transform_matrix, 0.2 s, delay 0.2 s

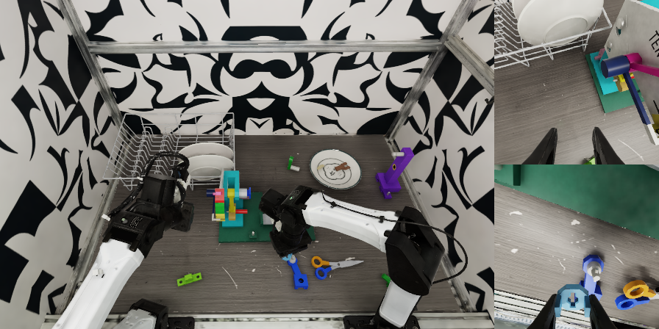R 192 -55 82, -10 1 -100, 32 -95 -4, 30. L 262 233 212, 62 -17 -77, -26 -97 0, 33. Camera -125 73 887, 63 -2 -78, -1 -100 1
right matrix: 0.942 0.322 -0.099 0.192 0.324 -0.946 0.010 -0.055 -0.090 -0.042 -0.995 0.082; gripper: 0.030
left matrix: 0.743 -0.261 0.617 0.262 -0.199 -0.965 -0.169 0.233 0.640 0.003 -0.769 0.212; gripper: 0.033

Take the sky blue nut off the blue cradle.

right matrix: 0.881 0.470 0.045 0.218 0.469 -0.882 0.037 -0.020 0.057 -0.011 -0.998 0.051; gripper: 0.017
left matrix: 0.744 -0.261 0.616 0.262 -0.199 -0.965 -0.169 0.233 0.638 0.003 -0.770 0.211
